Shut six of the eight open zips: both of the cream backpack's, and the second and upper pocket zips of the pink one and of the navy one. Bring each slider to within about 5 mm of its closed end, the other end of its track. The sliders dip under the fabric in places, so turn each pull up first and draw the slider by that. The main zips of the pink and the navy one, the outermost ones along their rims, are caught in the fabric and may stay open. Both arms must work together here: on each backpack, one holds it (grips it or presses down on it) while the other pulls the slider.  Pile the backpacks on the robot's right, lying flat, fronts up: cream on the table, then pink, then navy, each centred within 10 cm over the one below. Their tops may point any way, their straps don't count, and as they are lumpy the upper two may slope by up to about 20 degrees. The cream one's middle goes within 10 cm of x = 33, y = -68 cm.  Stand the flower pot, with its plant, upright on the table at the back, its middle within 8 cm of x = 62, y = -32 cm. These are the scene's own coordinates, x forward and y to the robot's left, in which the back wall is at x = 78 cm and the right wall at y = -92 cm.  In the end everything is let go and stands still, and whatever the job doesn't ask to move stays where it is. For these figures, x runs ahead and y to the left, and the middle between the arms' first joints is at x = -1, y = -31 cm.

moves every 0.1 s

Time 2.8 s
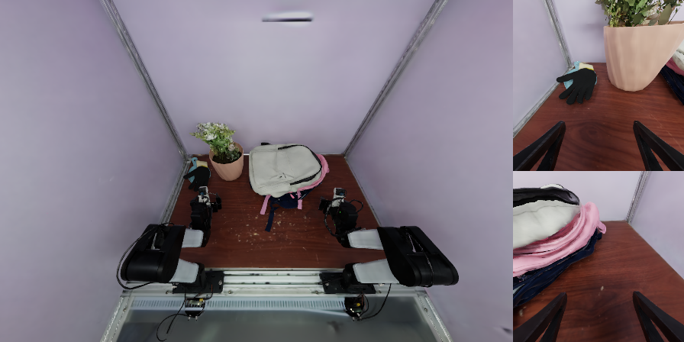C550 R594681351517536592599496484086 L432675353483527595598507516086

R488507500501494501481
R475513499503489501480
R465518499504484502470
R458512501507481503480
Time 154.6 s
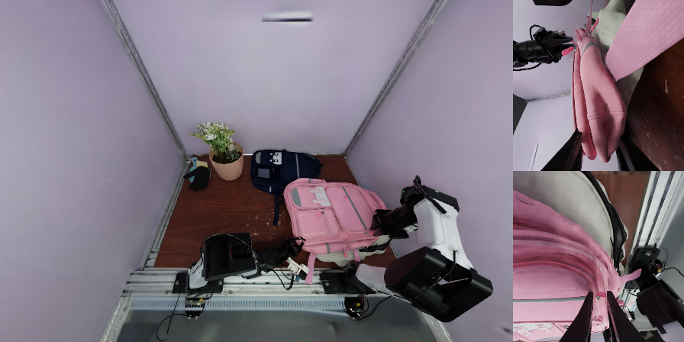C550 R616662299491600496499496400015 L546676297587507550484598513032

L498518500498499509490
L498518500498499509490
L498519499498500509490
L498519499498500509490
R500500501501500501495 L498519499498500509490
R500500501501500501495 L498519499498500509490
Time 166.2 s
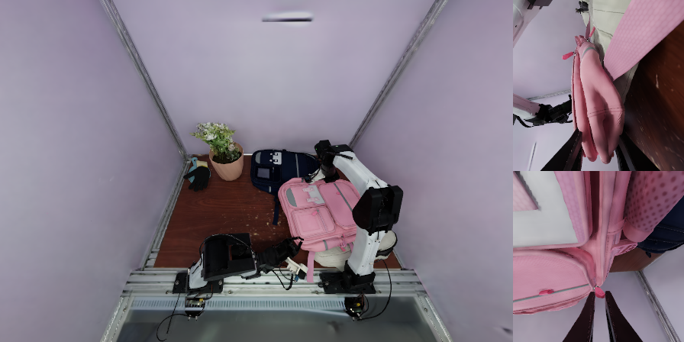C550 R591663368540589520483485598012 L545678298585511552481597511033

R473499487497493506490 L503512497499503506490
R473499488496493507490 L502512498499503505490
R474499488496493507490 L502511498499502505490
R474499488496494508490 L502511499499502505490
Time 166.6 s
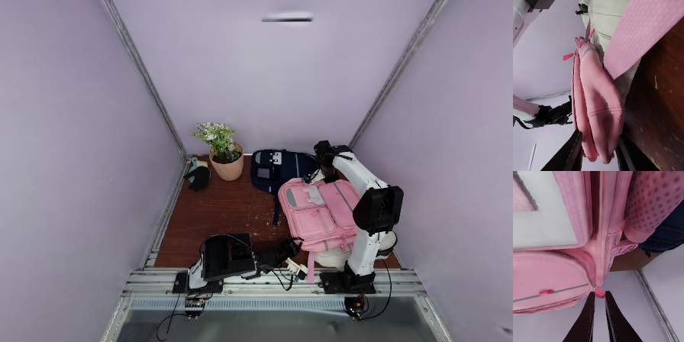C550 R591663368541589521483485597012 L545678297585511552480597512033

R474499488496494508490 L502511499499502505490
R474499488496494508490 L502511499499502505490
R474499488496494508490 L502511499499502505490
R474499488496494508490 L502511499499502505490
R474499488496494508490 L502511499499502505490
R474499488496494508490 L502511499499502505490
R474499488496494508490 L502511499499502505490
R476499489496494508514 L502511500499502505490
R477499491496494508511 L502511500499502505490
R478496492496494508529 L502511500499502505490
R492488500500497504520 L501511499499501505490
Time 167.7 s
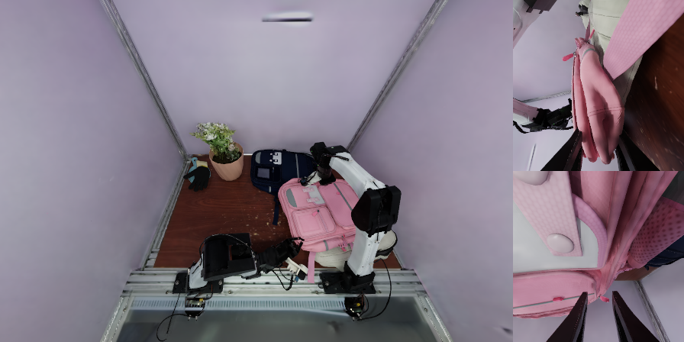C550 R584665364533593516478491597036 L545678297585511551480597511033

R502474505502499501514 L501511499499501505490
R504461509505500500500 L500511498499501505490
R506456500508509504506 L500511498499501505490
R508461487508519509505 L499511498499501505490
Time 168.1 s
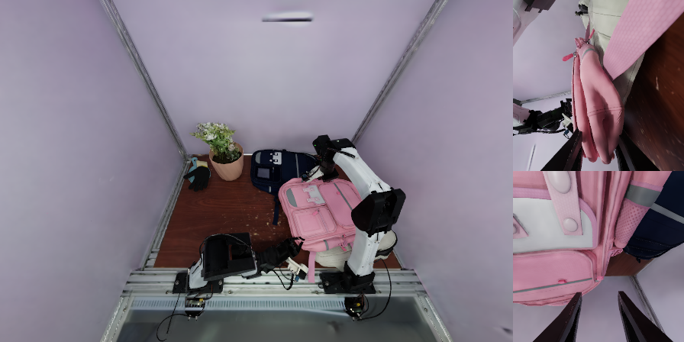C550 R583655364530593519480487597048 L546678298585511551480597511033

R512468468510534517510 L499511498499501505490
R513464459516545523508 L499511498499501505490
R512461453521553526512 L499511498499501505490
R509464453522557528508 L499511498499501505490
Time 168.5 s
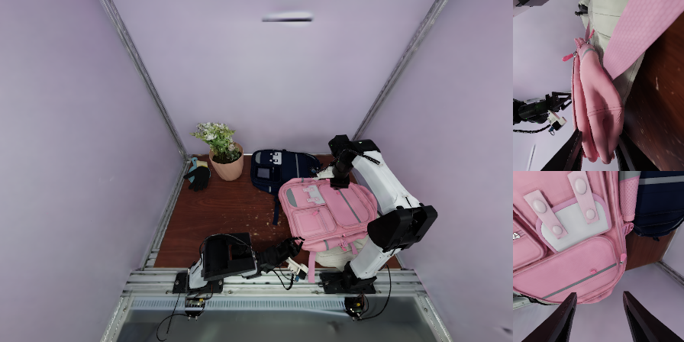C550 R587645348519596519524477594062 L546678298585511551480597511033

R507469458522558530512 L499511498499501505490
R506473462522559531508 L499511498499501505490
R506472464522559531511 L499511498499501505490
R506470467524559531508 L499511498499501505490
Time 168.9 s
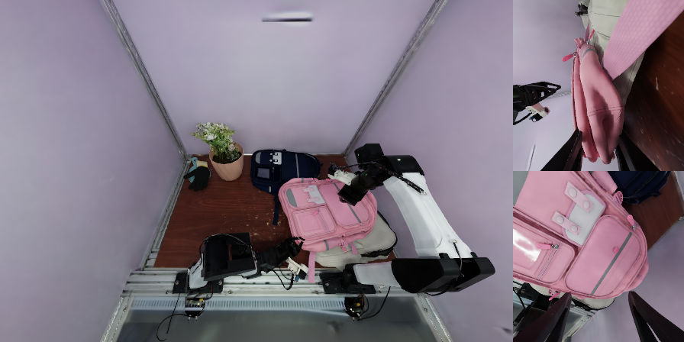C550 R590638329505596528576478561077 L546678298585511551480597511033

R506468469524559531512 L499511498499501505490
R507468469524559531508 L499511498499501505490
R505475486519542522500 L499511498499501505490
R503484501512526514500 L499511499499501505490
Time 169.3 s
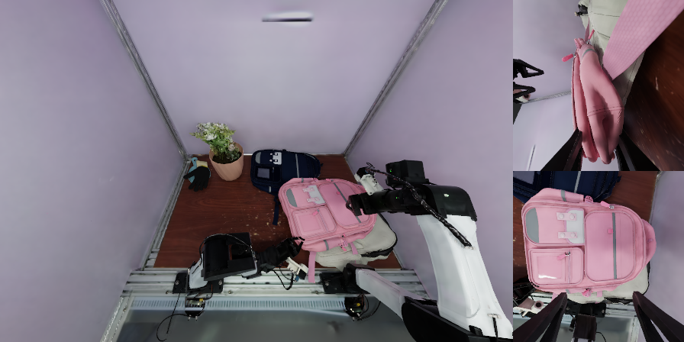C550 R592630315500590545599494513086 L546678298585512551480597511033

R503491513507513507500 L499510499499501505490
R504495517505508503500 L499510499499500505490
R504493516506505501500 L499510499499500505490
R504491514507504500500 L498510499499500505490
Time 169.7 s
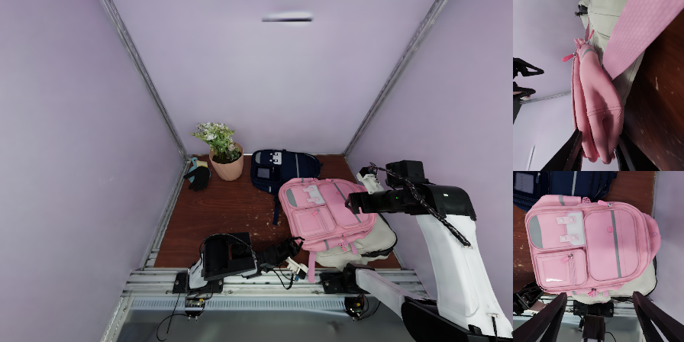C550 R591631316498590543600499506086 L546678298585512551480597511033

R505490514507503499500 L498510500499500505490
R505490514507503499500 L498510500499500505490
R506490514507503499500 L498510500499500505490
R506490514507503499500 L498510500499500505490
R505490514507502499500 L498510500500500505490
R505490514507502499500 L498510500500500505490
R505490514507502499500 L498510499499500505490
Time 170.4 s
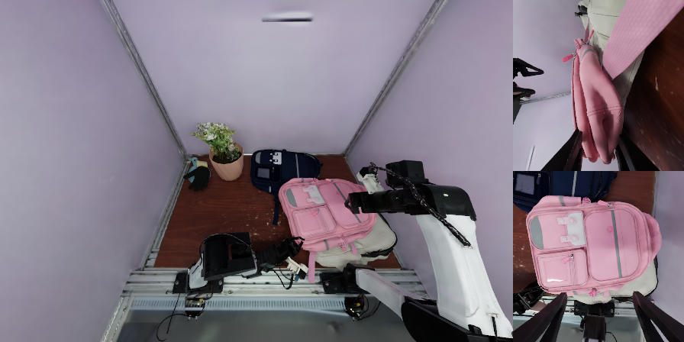C550 R591631316498590543600499506086 L546678298585512551480597511033

R505490514507502498500 L498510499499500505490
R505490514507502498500 L498510500500500505490
R506490514507502498500 L498510500500500504490
R507490514507503498500 L498510500500500504490
R506490514507503498500 L498510499500500504490
R506490514507502498500 L498510500500500504490
R506490514507503498500 L498510500500500504490
R506490514507503498500 L498510500500500504490
R506490514507502498500 L498510499500500504490
R507490514507502498500 L498510500500499504490
R507490514507502498500 L498510500500499504490
R506490514507502498500 L498509500500499504490
R501498506503518503490 L498509500500499504490
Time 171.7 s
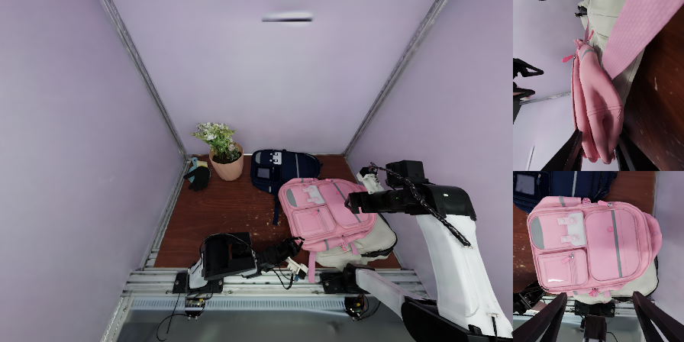C550 R591631316498590543600500504084 L546678298586512550480597511033

R497505499498533507490 L498509500500499504490
R495512492494546511485 L498509500500499504490
R497514488492555512490 L498509500500499504490
R499516487492560513484 L498509500500499504490
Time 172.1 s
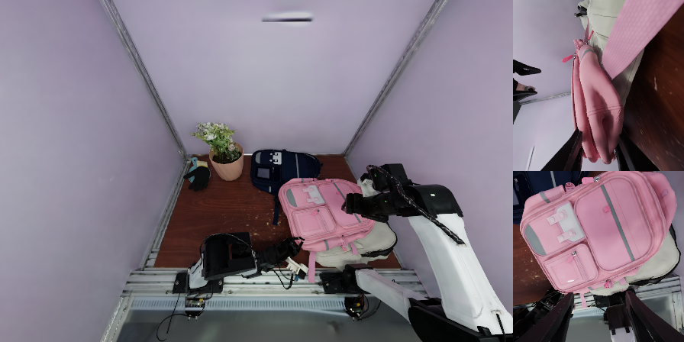C550 R586636310501595532595509470065 L546678298586512550480597511033

R498517487493562514489 L498509500500499504490
R497518487495562515484 L498509500500499504490
R495518488497561516490 L498508500499499504490
R493517488497560518485 L498508500499499504490
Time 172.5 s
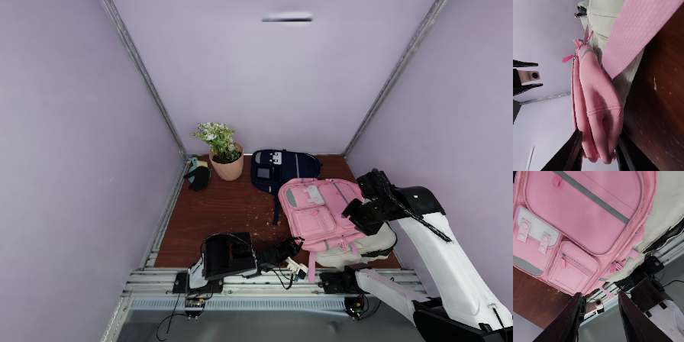C550 R583644302501598518562513423045 L546678298586512550480597511033

R490516488497559519490 L498508500499499504490
R490518491495553517488 L498508500499499504490
R491520494492547515493 L498508500499499504490
R495523499492533508500 L498508500499499504490
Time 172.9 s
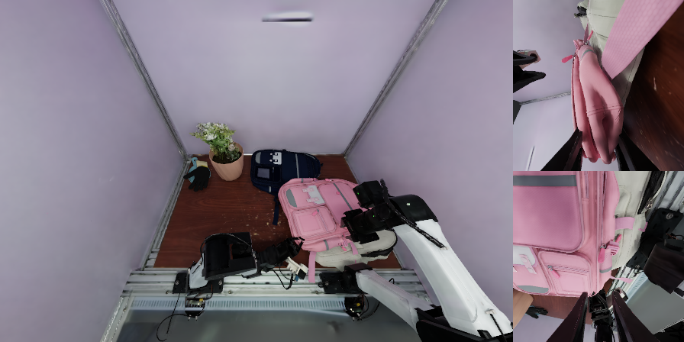C550 R580652295492599507518508402031 L546678298586512550480597511033

R498525503492521503500 L498508500499499504490
R500516509497511500500 L498508500500499504490
R502507514501507499500 L498508501499499504490
R503500516505504498500 L498508501499500504490
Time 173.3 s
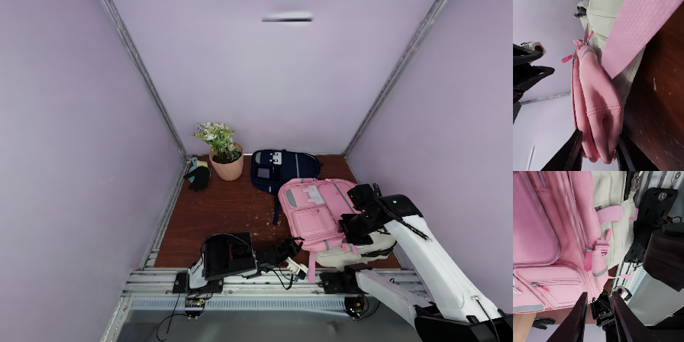C550 R579657293491600498506499400031 L546678298586512550480597511033

R503498515506503498500 L499508501499500504490
R503498514506503498500 L499507501499500504490
R504498514505503498500 L499507501499500504490
R504498513505502498500 L498508501499500504490
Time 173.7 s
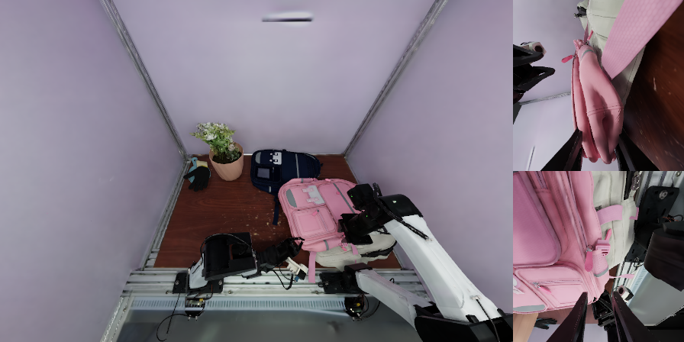C550 R579657294490600498505499400031 L546678297586512550480597511033

R504498513505502498500 L498508501499500504490
R504498513505502498500 L499508501499499504490
R504498513505502498500 L499507501499499504490
R504498513505502498500 L499507501499500504490
R504498513505501498500 L498508501499500504490
R504498513505501498500 L498508501499499504490
R504498512505501498500 L498508501499500504490
R504498511505501498500 L499507501499499504490
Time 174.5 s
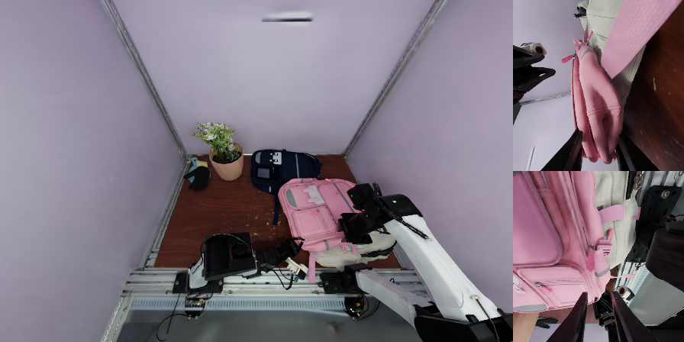C550 R579657294490600499505500400031 L546678297586512550480597512033

R504498511504501498500 L499507501499499504490
R504498510504501498500 L499507501499499504490
R504498510504501498500 L498508501499499504490
R503498510504501498500 L498508501499499504490
R503498510504501498500 L498508501499499504490
R503498510504501498500 L498508501499499504490
R504498510504501498500 L498508502499499504490
R504498510504501498500 L498508502499499504490
R504498509504501498500 L498507502499500504490
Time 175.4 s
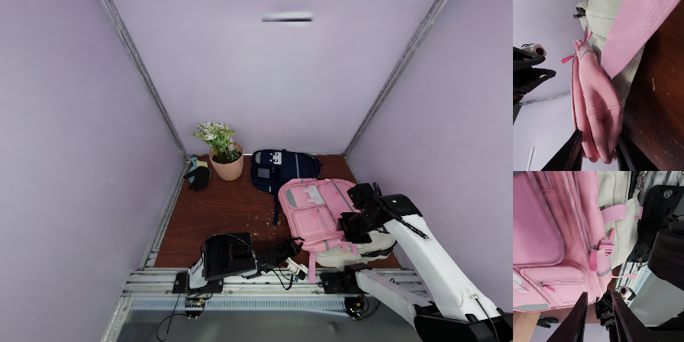C550 R579657295490600500504501400031 L546679297586512550479597512033

R504498508504501498500 L498508502499500504490
R504498507503501498500 L498507501499500504490
R504498507503501498500 L498507502499499504490
R504498506503501498500 L499507502499499504490
R504503508501501497486 L499507502499499503490
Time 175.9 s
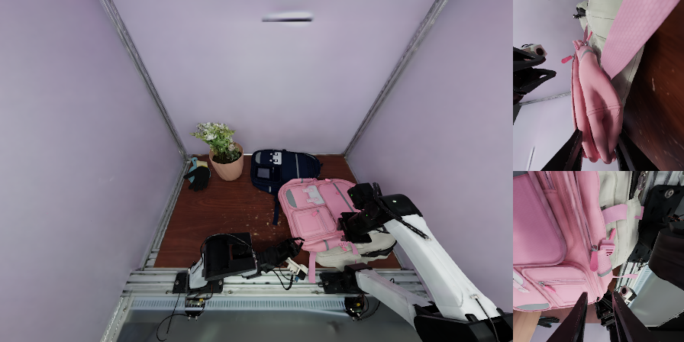C550 R579657295490599501504501400028 L546679297586512550479597512033

R505509511499500496486 L498507502499500504490
R507514512498500496484 L498507502499499504490
R508517512497500496491 L498507502499499504490
R512515510500500496500 L498507502499499504490
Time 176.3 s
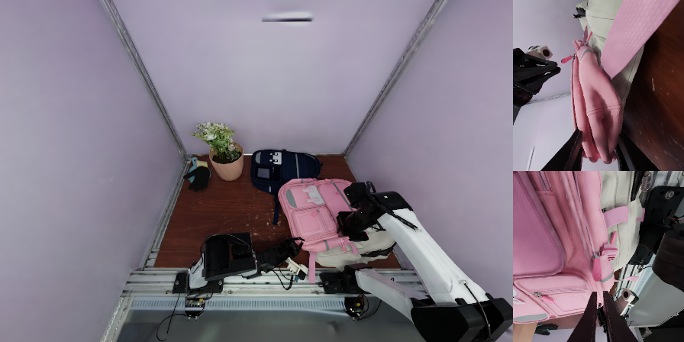C550 R580661297492600495503496400007 L546679297586512550479597512033

R514512508502499497500 L498507502499499504490
R521507507503499497500 L498507502499499504490
R526503506503498497500 L498507502499500504490
R529501506503497497500 L498507502499500504490
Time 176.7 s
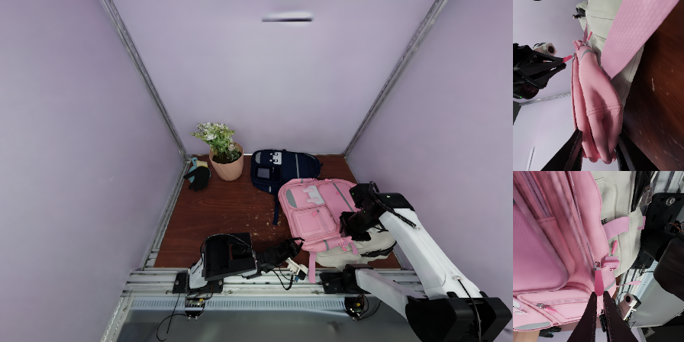C550 R584663298490599495500495400007 L546679297586512550479597512033

R530501506503496496500 L498507501499500503490
R525501505502495495500 L498507502499499503490
R524502503501495495500 L499507502499499503490
R523502502500496494500 L499506502499499503490
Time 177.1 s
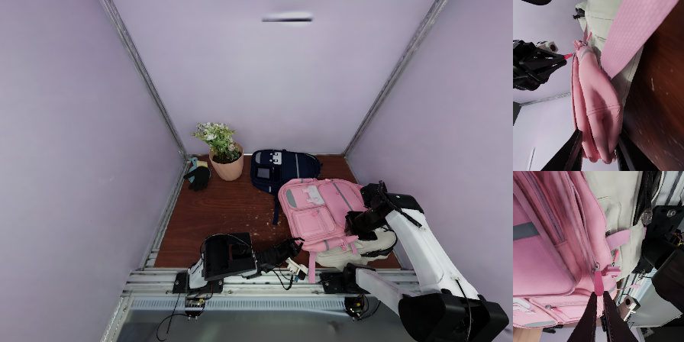C550 R589663299489599498501499400007 L546679297586513550479597512033

R523502502500497494500 L498507502499499503490
R522502500499497494500 L498507501499500503490
R520502500498497494500 L498507501498500503490
R517502499498498494500 L498507502498499503490
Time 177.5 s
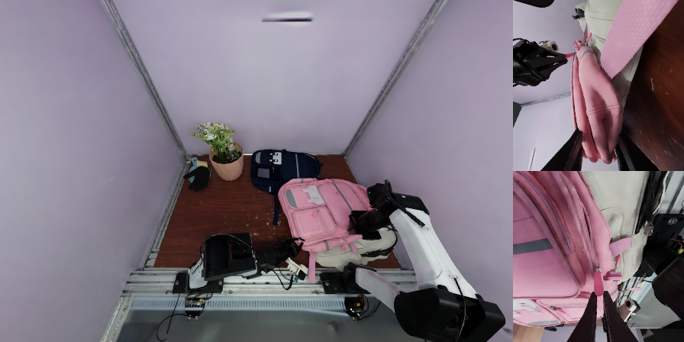C550 R593663300488599500502501400007 L546679297586513550478597512033

R514502498497498494500 L499506502
R510501497497498494511 L499506502
R508501496497499494511 L498507502498499502490
R505500497498499494519 L498507502498499502490
